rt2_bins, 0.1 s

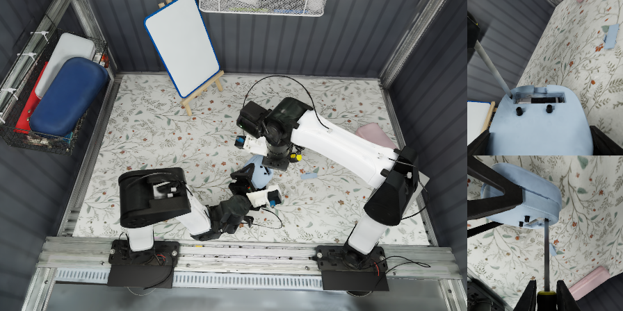R 233 -78 192, 25 -16 -96, 93 -24 28, 17. L 213 -23 103, 87 -46 -18, -40 -44 -80, 88. Camera -169 45 885, 51 0 -86, 3 -100 1

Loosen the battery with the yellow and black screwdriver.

0 128 128 128 128 128 128 255 128 128 128 128 128 128 126
